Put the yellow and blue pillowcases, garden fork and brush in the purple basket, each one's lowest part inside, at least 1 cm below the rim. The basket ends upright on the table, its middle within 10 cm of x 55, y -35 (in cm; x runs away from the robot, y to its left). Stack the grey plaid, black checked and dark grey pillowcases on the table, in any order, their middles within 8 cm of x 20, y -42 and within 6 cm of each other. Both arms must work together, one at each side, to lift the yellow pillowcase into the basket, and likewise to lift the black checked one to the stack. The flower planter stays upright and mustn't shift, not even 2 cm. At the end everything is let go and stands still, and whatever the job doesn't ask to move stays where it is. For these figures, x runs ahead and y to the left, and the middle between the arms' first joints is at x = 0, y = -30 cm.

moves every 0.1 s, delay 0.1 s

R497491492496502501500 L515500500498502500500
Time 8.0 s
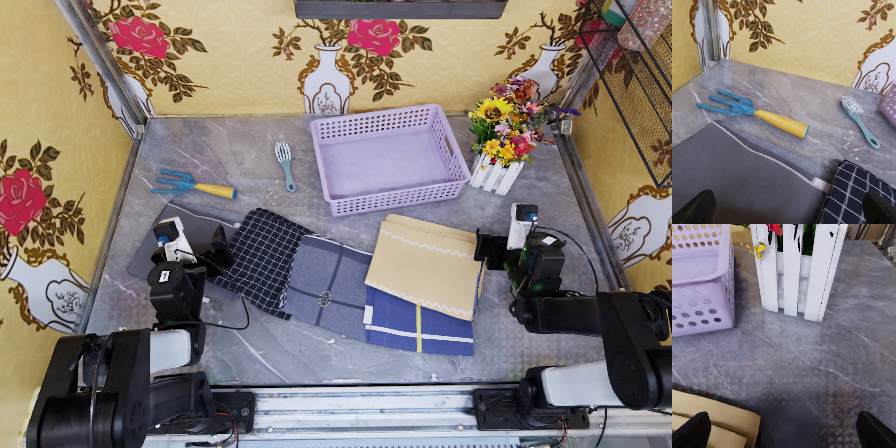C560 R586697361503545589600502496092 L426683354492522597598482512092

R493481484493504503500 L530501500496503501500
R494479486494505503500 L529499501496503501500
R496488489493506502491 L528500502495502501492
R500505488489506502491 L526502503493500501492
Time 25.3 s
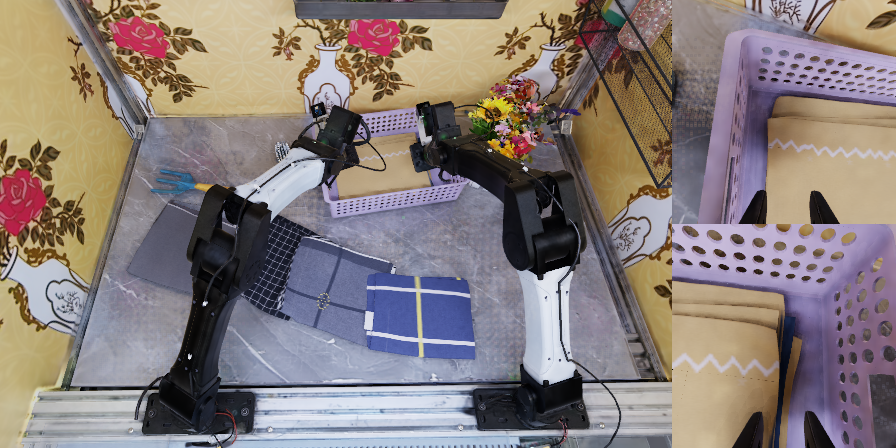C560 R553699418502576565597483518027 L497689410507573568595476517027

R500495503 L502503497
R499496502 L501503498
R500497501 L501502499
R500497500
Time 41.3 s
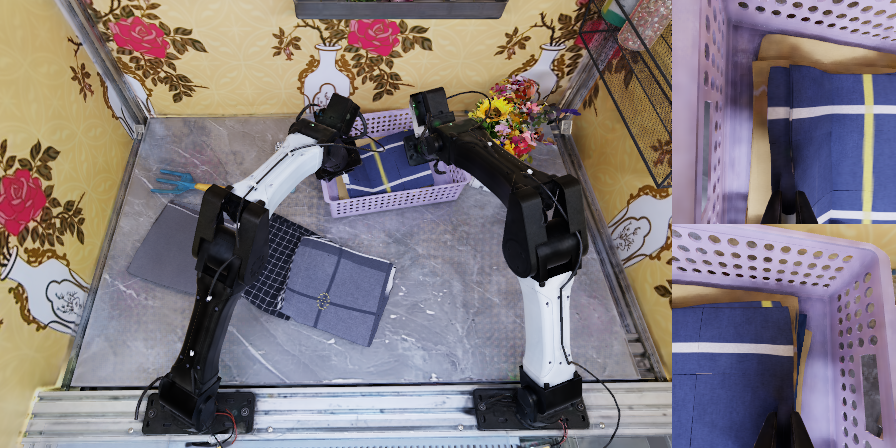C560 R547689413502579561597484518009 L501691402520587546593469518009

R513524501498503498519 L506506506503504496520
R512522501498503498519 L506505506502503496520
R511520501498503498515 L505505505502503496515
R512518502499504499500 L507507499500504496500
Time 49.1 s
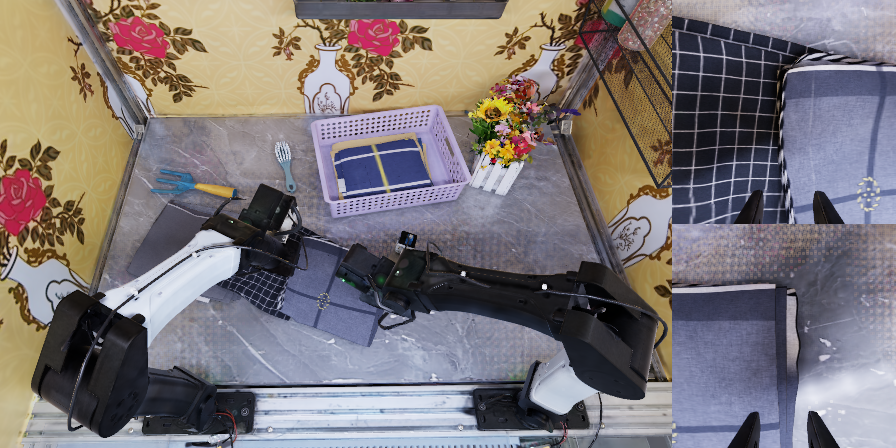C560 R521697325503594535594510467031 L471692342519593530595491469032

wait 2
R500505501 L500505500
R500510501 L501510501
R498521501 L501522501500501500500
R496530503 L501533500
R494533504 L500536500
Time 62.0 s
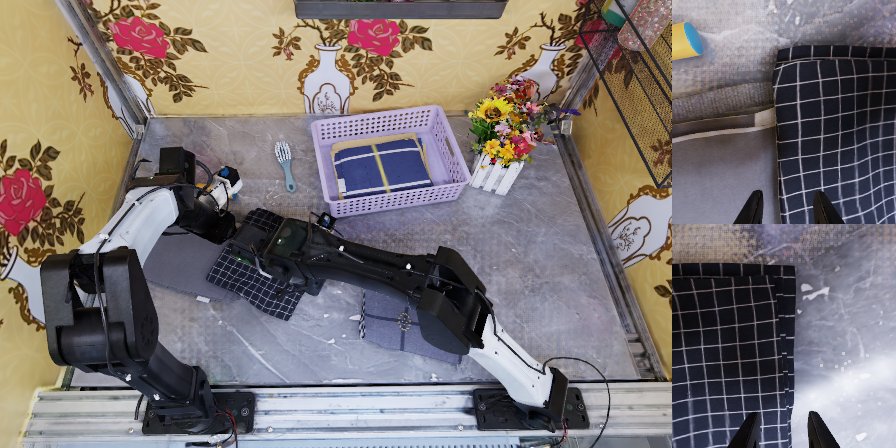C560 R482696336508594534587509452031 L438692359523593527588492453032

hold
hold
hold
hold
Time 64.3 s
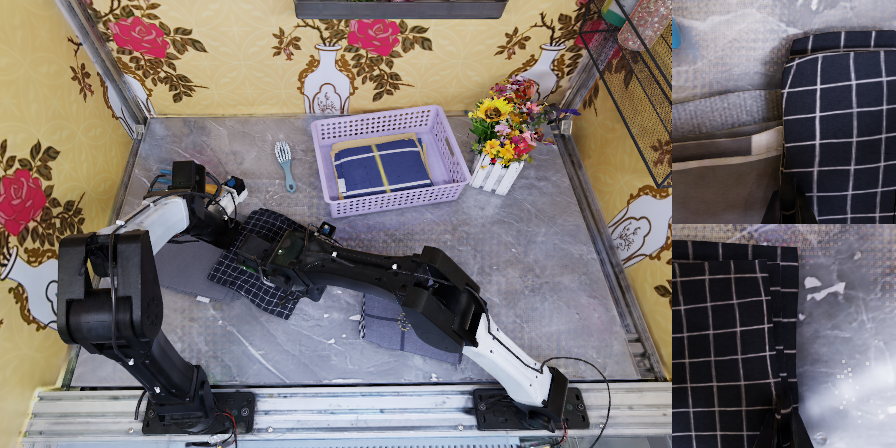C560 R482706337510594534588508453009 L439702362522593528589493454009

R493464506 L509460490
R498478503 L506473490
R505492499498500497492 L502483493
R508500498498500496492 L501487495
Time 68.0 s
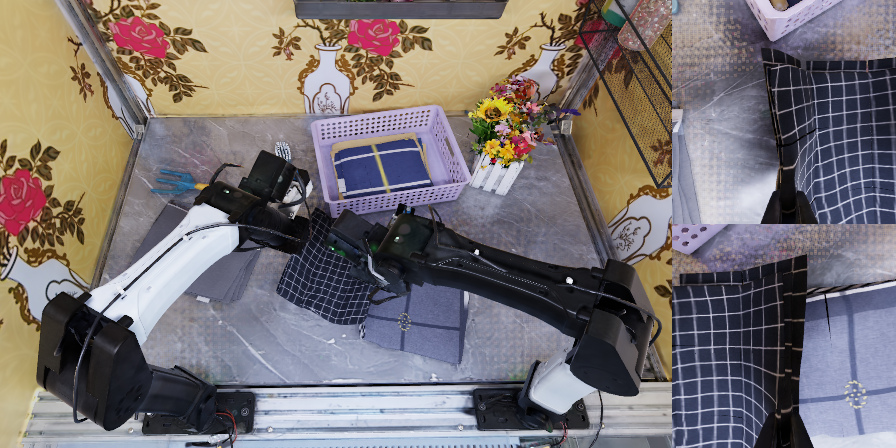C560 R517678329499594535592514464009 L480675344530591528590482461009

R536495492503495502492 L533502481498491501492
R524492496503496503492 L525502486498493501492
R523491498504496504492 L524503488498491501492
R527494497504495503492 L527505487497491501492
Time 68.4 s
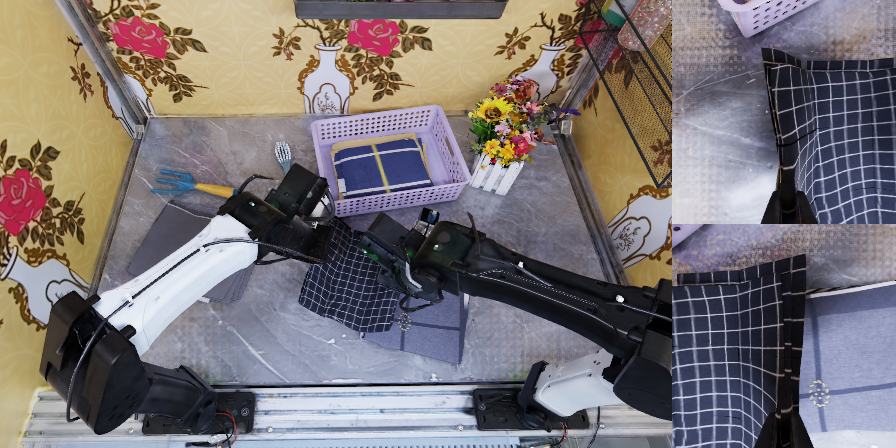C560 R527678325498594534593514467009 L489674340529591530592482465009

R536498492504494502492 L537507482497492502492
R524494495504495503492 L528507487497493501492
R523493497505495503492 L526507487497492501492
R526496496504495502492 L528507486497492501492
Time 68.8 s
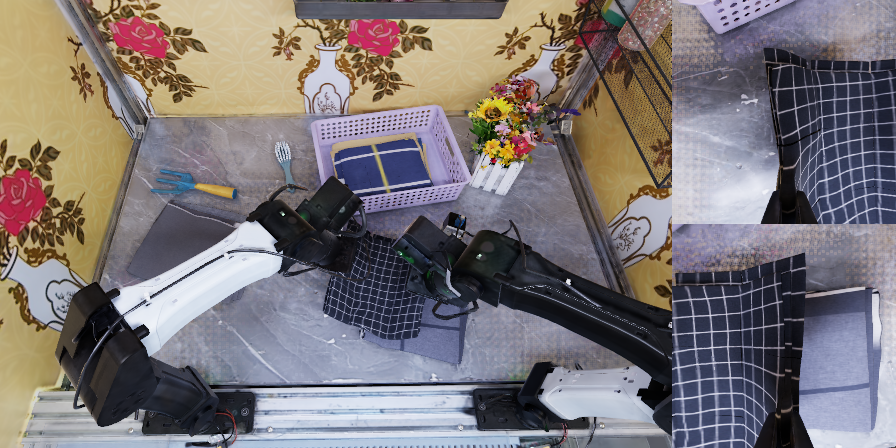C560 R539678323496594534594515471009 L499674335528591531593482469009

R535499492503494502492 L538507482497492501492
R523496495503494502492 L529507485497494501492
R521502495503494502492 L525511486496493502492
R522511495503493501492 L525515485496493502492
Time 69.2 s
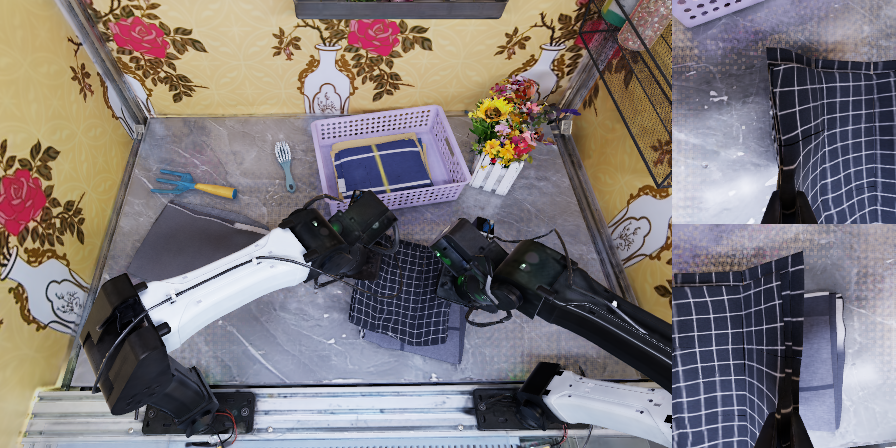C560 R550677320495594535595515473009 L510674331527591532594481473009

R520512496503494502492 L525514486497494502492
R508518500504494504492 L518519489498495501492
R498526505505495504492 L510523494498496500492
R494533507505496504492 L507525496498497500492
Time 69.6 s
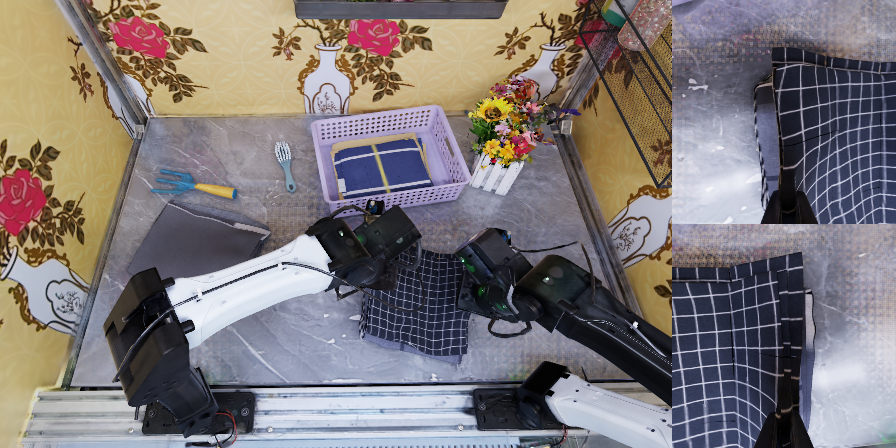C560 R559686316497595532596512476009 L516677328525592532596482478009

R492529508506496505492 L504532497498497501492
R491521511507497507492 L502534499
R490516511507497507492 L501532500
R490511511507498507492 L501528500
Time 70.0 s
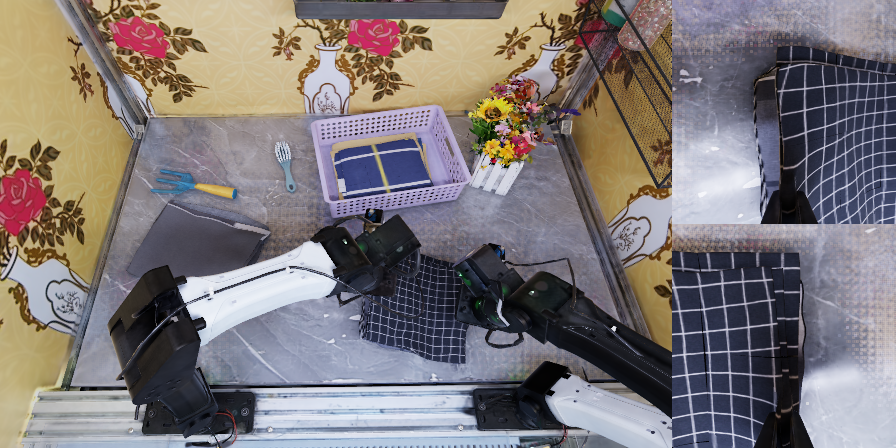C560 R561696316497595531597510477009 L516683327524592531596482479009

R490508510507498507492 L501525501
R490505510506498506492 L500522501
R490504509506498506492 L499521501
R490503509506499506492 L498521500
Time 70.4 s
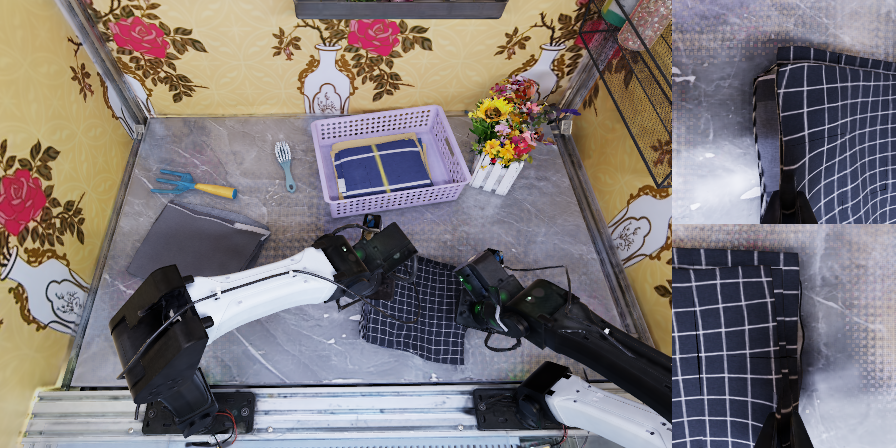C560 R562700316496595532597511478009 L515688327524592532596482479009

R490504508506499506492 L498522500
R491504509505499506492 L498522499
R491503509505499506492 L498522499
R490501509505499506520 L498519499498500501520
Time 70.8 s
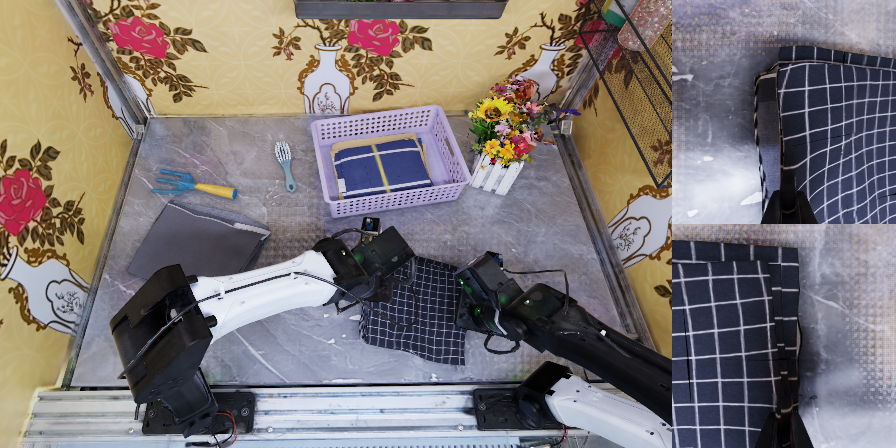C560 R563703316496594533597512478009 L515690328525591532596481479009

R489499509505499506520 L498517499498500501520
R488497508505499505515 L499515500499500501516
R489499504503498505500 L501511503
R489500501502497504500 L502509505
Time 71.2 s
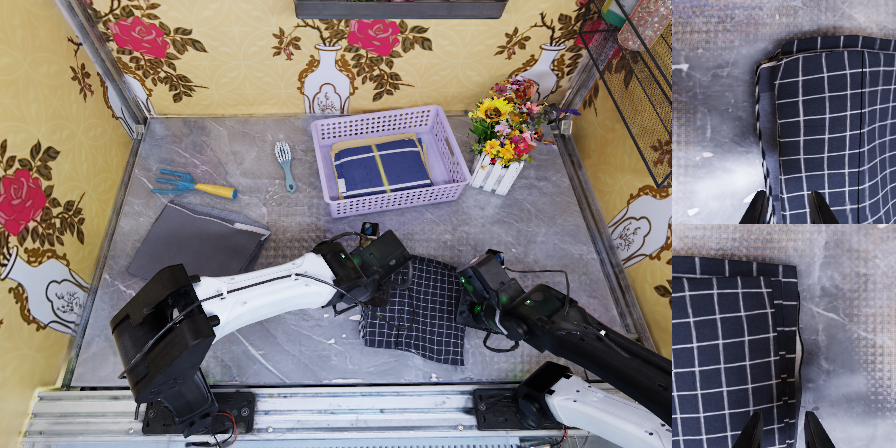C560 R563703318495593536596514477027 L514692326524593529596482478028

R490500501501497504500 L503508505
R491500499501497504500 L504507506
R492500499500498503500 L504504506501497499500
R494500498500498503500 L502501505
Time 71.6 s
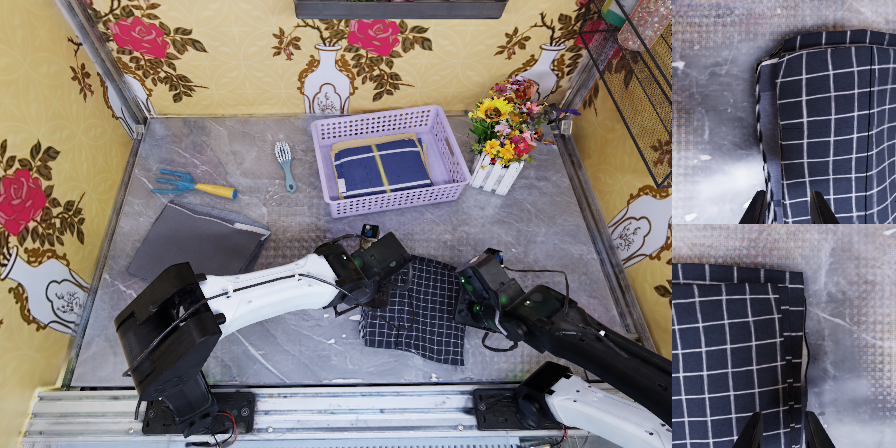C560 R561703319494593537596515478027 L514695326523593529596483478028

R496499499 L501498504
R498500499 L500497503
L500497503
L500498502
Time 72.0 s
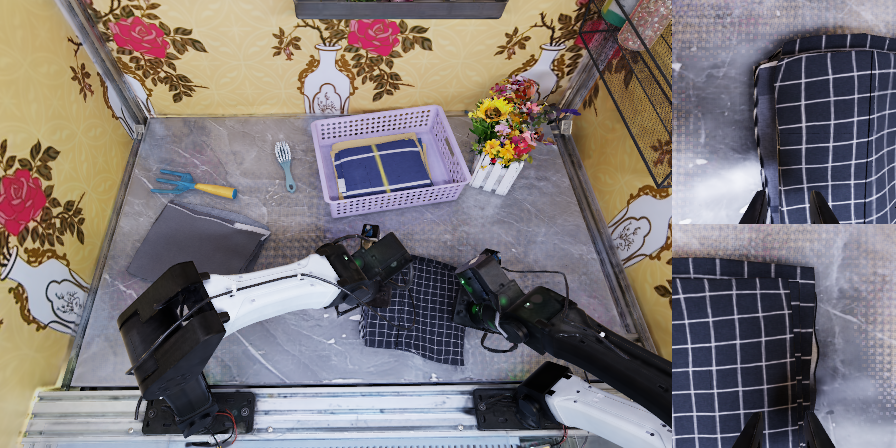C560 R560703318491592537596518479027 L515695326524593530596482479028

L500498502
L500498501
L500498501
L501498500
L501498500
L501498500
L501498500
hold
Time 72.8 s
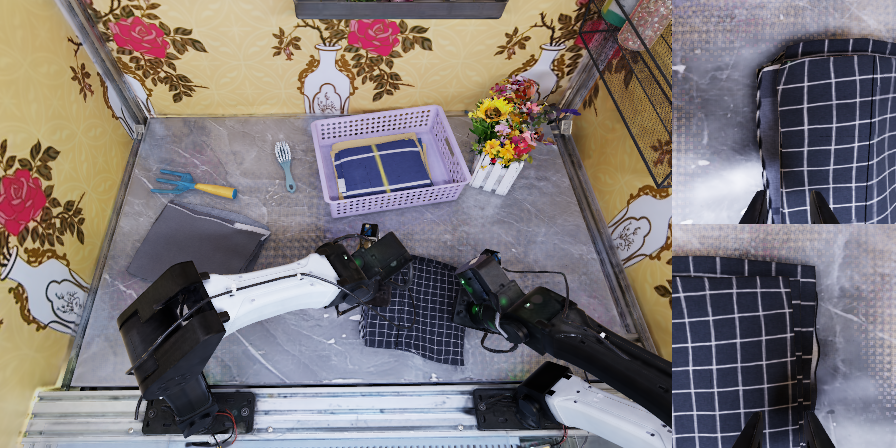C560 R560703318491592537596518479027 L515695327523592530596482480028

hold
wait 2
R500489500 L499493499
R500479499 L500486499
R495462501 L494476501
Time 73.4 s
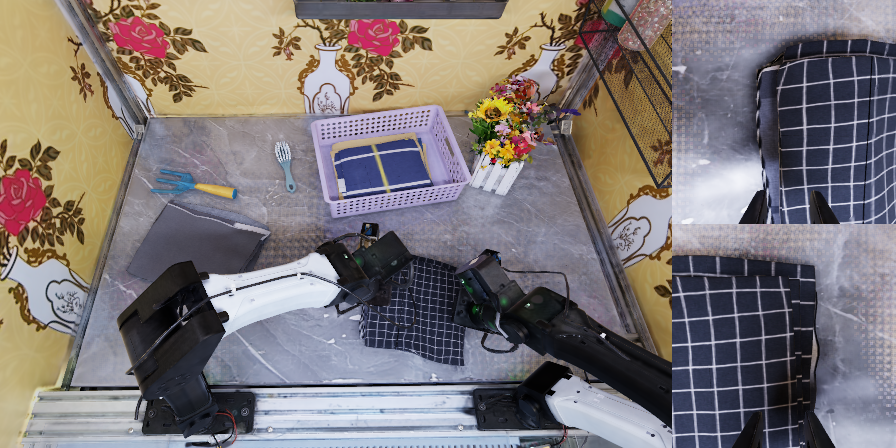C560 R560702318491592537596518479027 L515694327523593530596483480028

R489449503 L487468503
R480459505499501501500 L472473506501501500500
R475477504498502500500 L462480508
R476493502497503499500 L459490507500504501500
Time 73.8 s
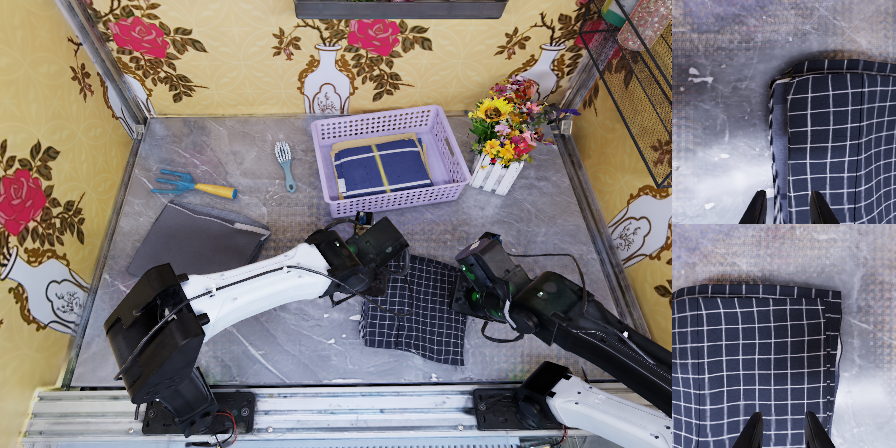C560 R554688320486590540596523482027 L511686330523592532597482482028

R473498505498504500500 L456501504498505502500
R470494511501505502500 L457506502498506503500
R464491516503505504500 L457506502498507502500
R471491516504505504500 L471503500499507501500
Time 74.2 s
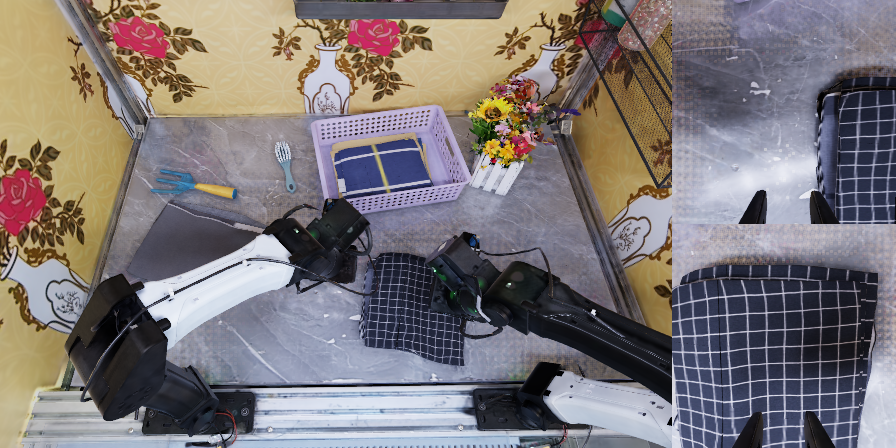C560 R545690320488593535596520481027 L496685335521592533597484483028

R470491516504505504505 L472502501499507500500
R468491516504505504505 L469503501499507500500
R461491517504504505500 L460504504499506500500
R469492515504504504500 L471503501499506499500
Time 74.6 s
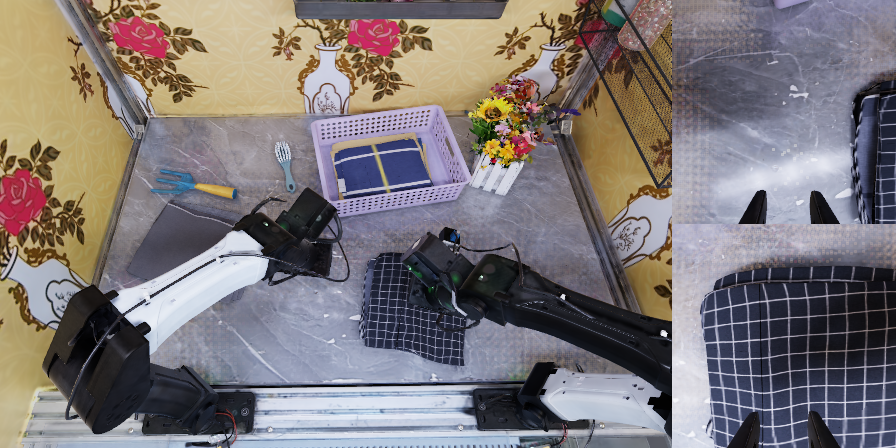C560 R536689322486592536595523479031 L485685338520593532597485482028

R470492515504504504500 L473503501499508499500
R467492516504504504500 L472504501499508500500
R461493517504503504500 L463504503499507500500
R469493514504503504500 L473503500499507500500
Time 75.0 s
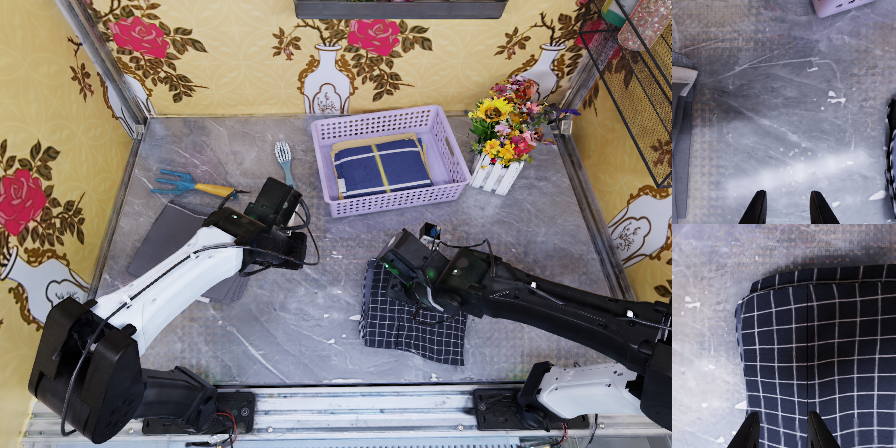C560 R526689325483592537594526478031 L473685342519593532597486482028

R469493514504503504500 L474503499499508499500
R467493515504504504500 L473504500499509499500
R460494517504503504500 L465504502499507499500
R469495514503503503500 L475504500500507499500
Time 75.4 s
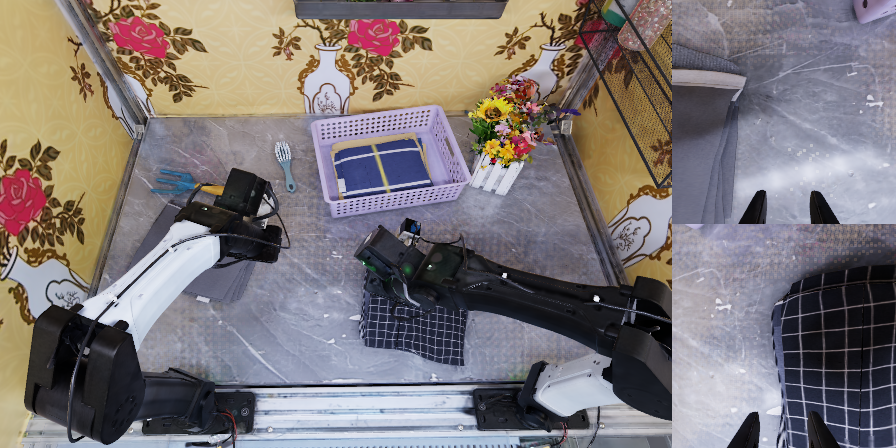C560 R517688328481591538593529477031 L461685346518593532597488481028

R470495514503503503505 L477504499500508499500
R468494514503503503505 L475504501500509498500
R461495515504503504500 L467504504499508498500
R469496512503503503500 L477504502499507498500
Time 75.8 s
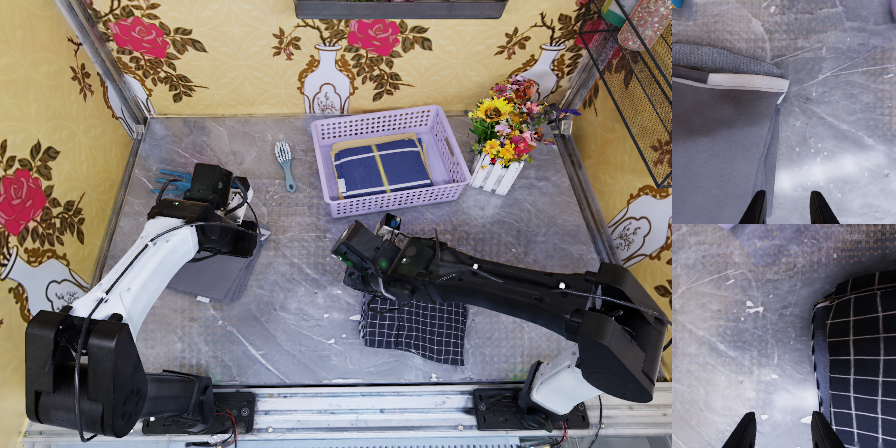C560 R507688331478590539592532476036 L449685348517593533597489480028

R470497512503503503500 L480503504499509498500
R468496514503503503500 L478500508501509498500
R462496515503503503500 L469499512501508498500
R470497512503503502500 L478499509501507498500
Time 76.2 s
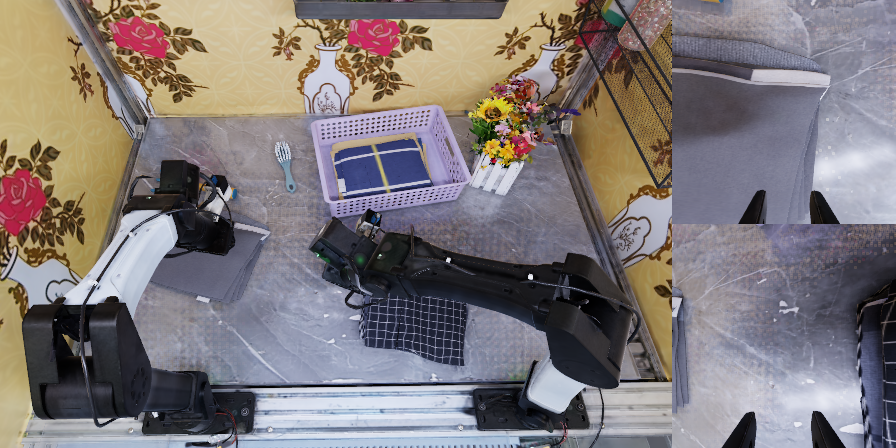C560 R497688333476588540590536476036 L438686350517594531597490479028

R471498511503503502500 L480500508501508498505
R469499512503503502500 L478500509501508497505
R463499514503503502500 L469500512501507497500
R472500511502502501500 L477500509501506497500
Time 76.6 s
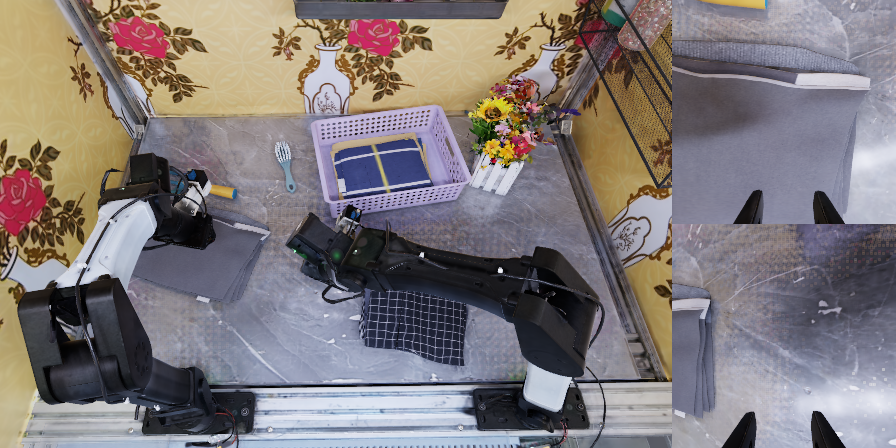C560 R487687336473587542588540475036 L427687354516594530597491478032

R474501510502503501506 L480500508502507497500
R473501510501503501506 L479500509502508497500
R465502512502503501500 L471500512502507497500
R474503509 L478500510501506497500
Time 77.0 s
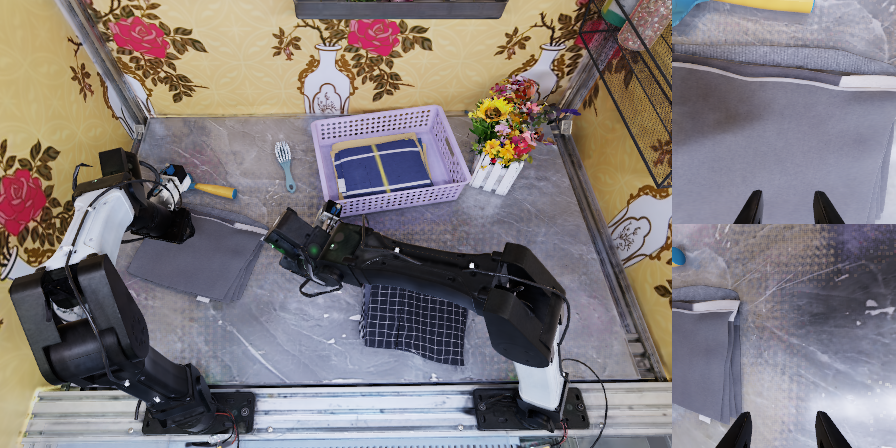C560 R476686339470585543586544475041 L415687357515594531597492477032

R476505508501502499500 L480501509501507497500
R475505509501503499500 L479501510501507497500
R467505512501503500500 L471502512501506497500
R476507508 L479503508501505497500
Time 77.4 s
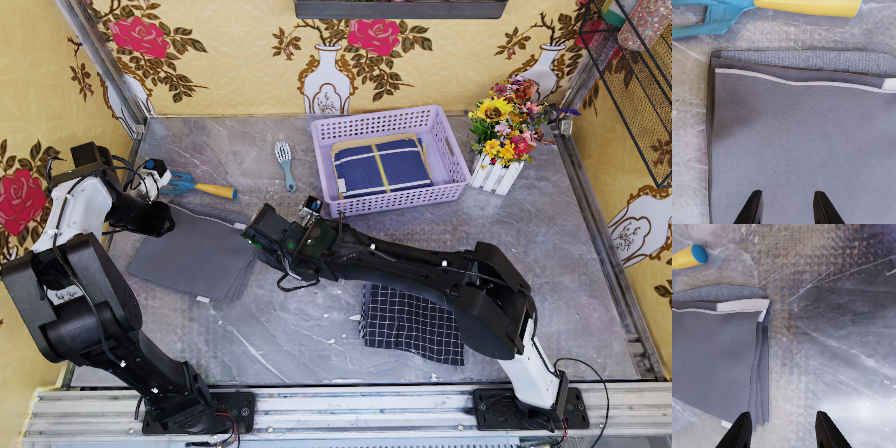C560 R466686342467584544585547474041 L404687361515594530597493475032

R478513506501502499500 L482507507501506496500
R480518507501503499500 L486511507501506496500
R476519509501503499500 L483512510502506496500
R478519508501503499500 L484512508502505496500
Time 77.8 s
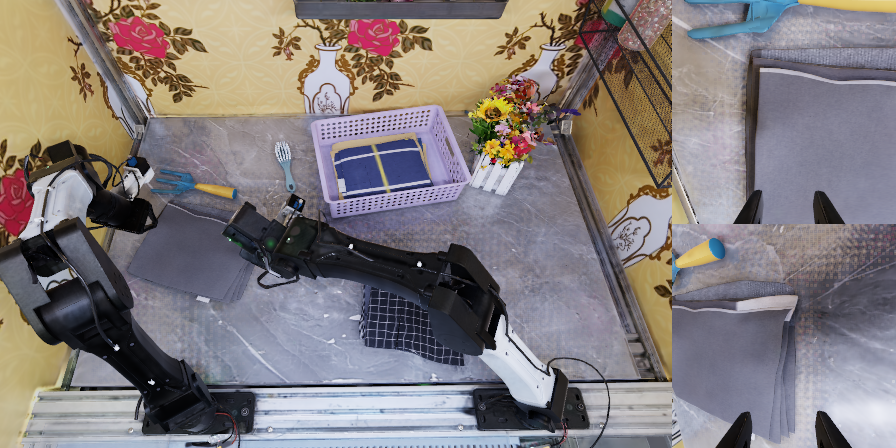C560 R457688344465582545583549474041 L394689363514594529596494474032

R487514505 L493507507502505496500
R491512504 L497506507503505496500
R492512504 L500506506503504496500
R491513505501502499500 L500508506502504496500
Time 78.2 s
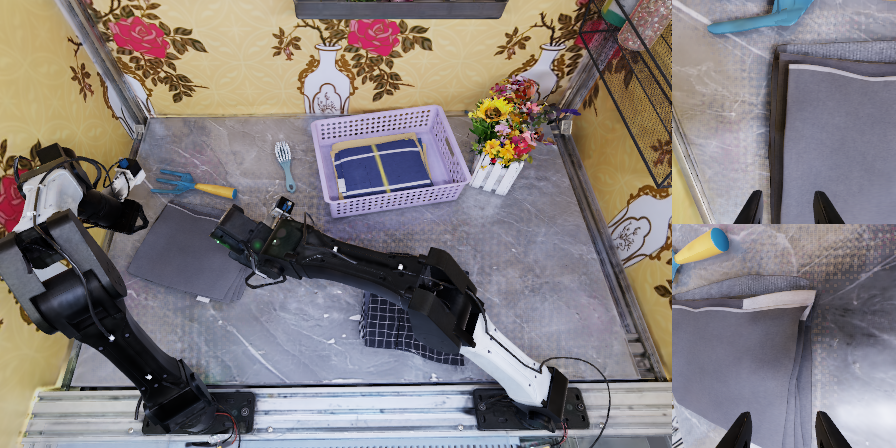C560 R452691346465582545582550473041 L389692365514595529596494472032

R494516503 L499508506502503496500
R495516503 L499507507503503496500
R492513504 L500506506503503496500
R492512504 L499506507503503496500
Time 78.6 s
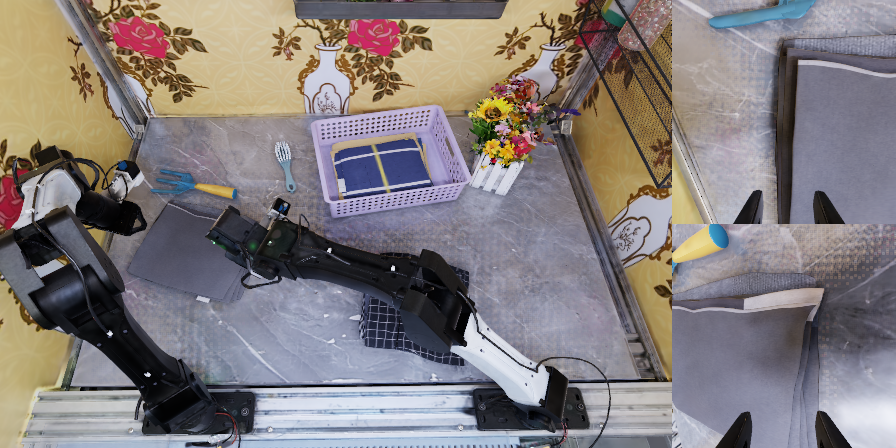C560 R450693347465582545582551472041 L387694365515595528596493472032

R494512503 L500505508504503496500
R498512501 L502504507504502496500
R500511501 L504502506503502496500
R501509501 L505502506503502496500
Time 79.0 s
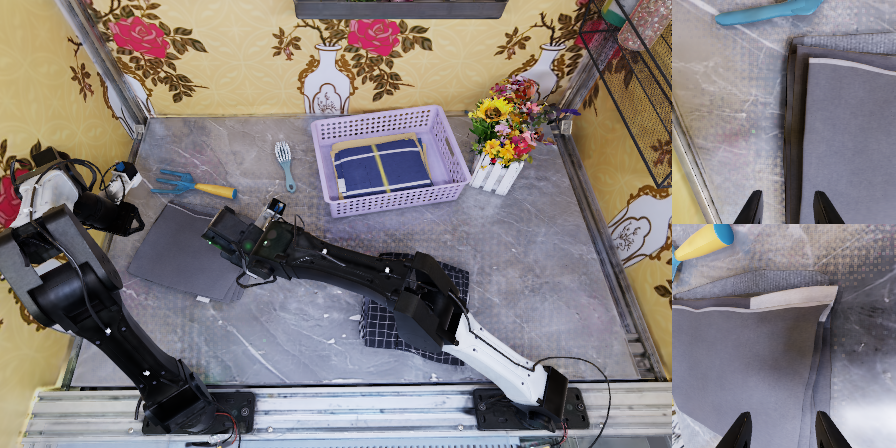C560 R447694347464581545581551473041 L385695365515595528596493471032

R501509501 L506502505503502496500
R501509501 L506502504503502496500
R501508501 L506502504503502496500
R501506500 L505502504502502497500
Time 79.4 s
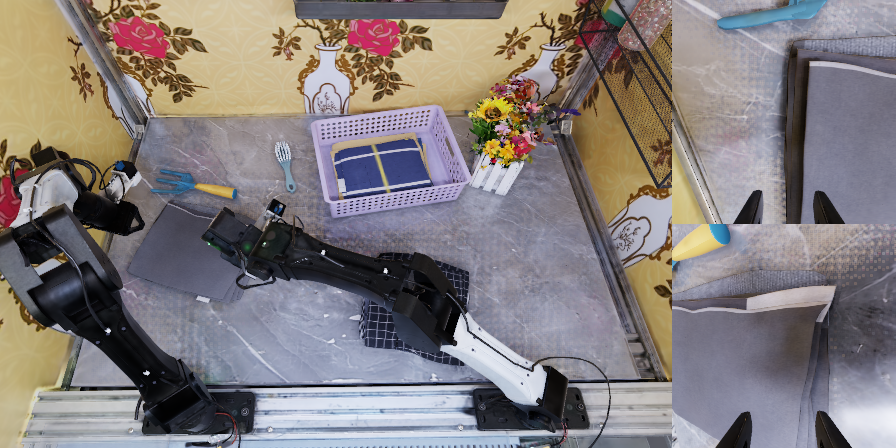C560 R447695347465582546582550472041 L385695366516594529595493471032

L504503502501502498500
L503502501
R500498501
R499498500
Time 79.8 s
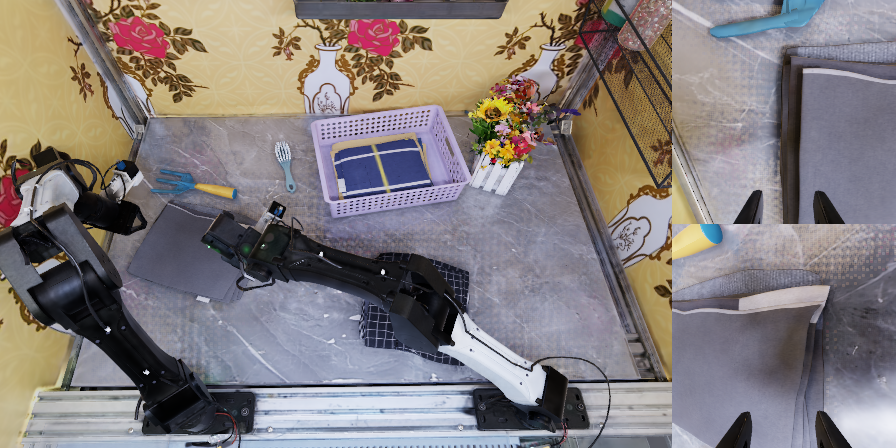C560 R448697347467582546582549472041 L386695367518594530595491469032

R499498500
hold
hold
hold
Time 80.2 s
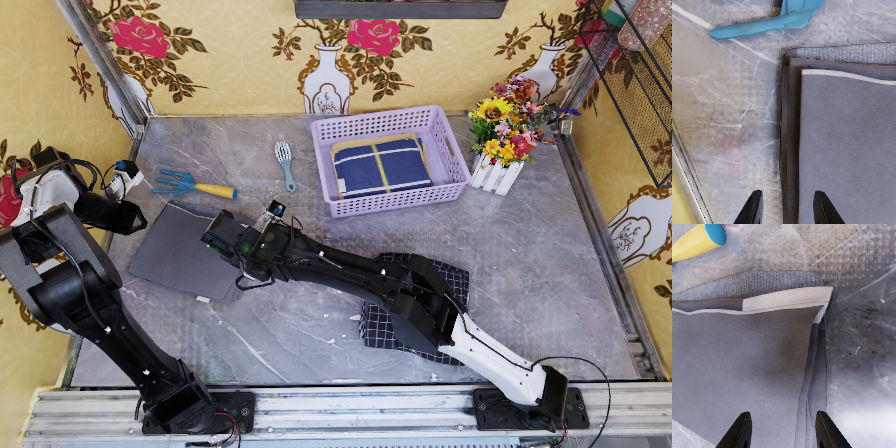C560 R448696348466582546582550472041 L386695367518593531595492469032

hold
R499507501 L501506500
R498512503 L502511501
R497521505 L503521502
R495528507 L504530502
R495527507 L503530502
R497525506 L503526503
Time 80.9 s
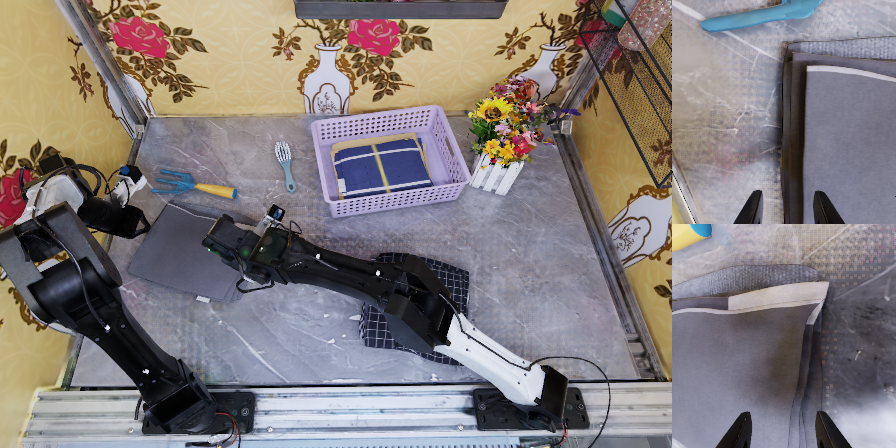C560 R447702348467583546583548472041 L387701367519593530595491469032

R499520505 L501518504
R499517504 L501514504
R499514504 L501514503
R499513503 L501516502
